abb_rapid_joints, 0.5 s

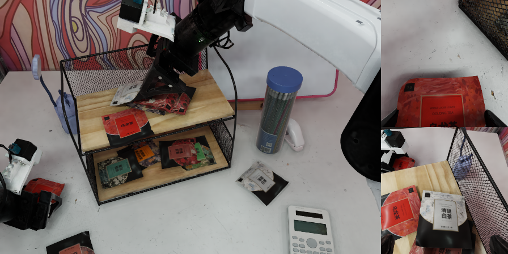R joints 33 126 130 -60 -33 -48, 400 67 244, 11 72 -69, 99 -3 13, 93. L joints 12 73 16 5 19 25, 279 304 27, 64 -21 -74, -32 -95 -1, 74. Camera -65 -5 572, 70 1 -71, -1 -100 -2
T_ROB_R: MoveAbsJ [33.3,125.8,129.9,-59.6,-33.2,-47.8], vmax, fine, tool0;
T_ROB_R: g_MoveTo 93.4;
T_ROB_L: MoveAbsJ [12.0,73.0,16.3,5.2,19.4,24.9], vmax, fine, tool0;
T_ROB_L: g_MoveTo 74.1;

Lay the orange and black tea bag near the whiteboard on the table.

T_ROB_R: MoveAbsJ [33.1,130.2,135.6,-62.5,-34.5,-49.6], vmax, fine, tool0;
T_ROB_R: g_MoveTo 93.6;
T_ROB_L: MoveAbsJ [12.2,79.4,14.1,17.6,21.8,25.7], vmax, fine, tool0;
T_ROB_L: g_MoveTo 67.4;
